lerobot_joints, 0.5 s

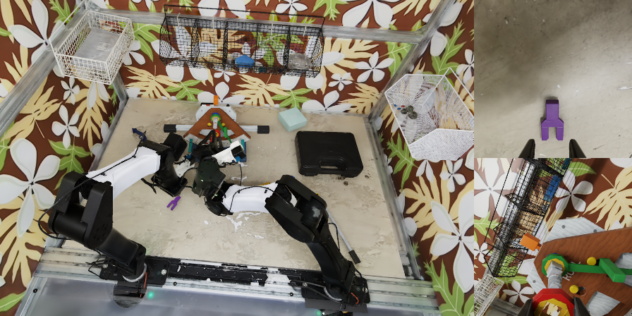R joints 63 126 80 62 68 49, 370 96 227, 99 -7 9, 4 -46 -89, 31. L joints -17 86 56 -55 1 11, 249 226 63, 5 -3 -100, -49 -87 0, 29. Camera -158 2 876, 57 2 -82, 8 -100 3
{"right_j1.pos": 63.2, "right_j2.pos": 126.0, "right_j3.pos": 80.2, "right_j4.pos": 61.7, "right_j5.pos": 67.5, "right_j6.pos": 48.6, "right_grip.pos": 33, "left_j1.pos": -17.4, "left_j2.pos": 86.0, "left_j3.pos": 55.6, "left_j4.pos": -55.3, "left_j5.pos": 0.7, "left_j6.pos": 11.2, "left_grip.pos": 31}

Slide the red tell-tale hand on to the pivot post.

{"right_j1.pos": 62.0, "right_j2.pos": 129.5, "right_j3.pos": 84.3, "right_j4.pos": 62.5, "right_j5.pos": 67.5, "right_j6.pos": 47.5, "right_grip.pos": 0, "left_j1.pos": -17.4, "left_j2.pos": 85.7, "left_j3.pos": 55.6, "left_j4.pos": -55.3, "left_j5.pos": 0.7, "left_j6.pos": 11.2, "left_grip.pos": 30}
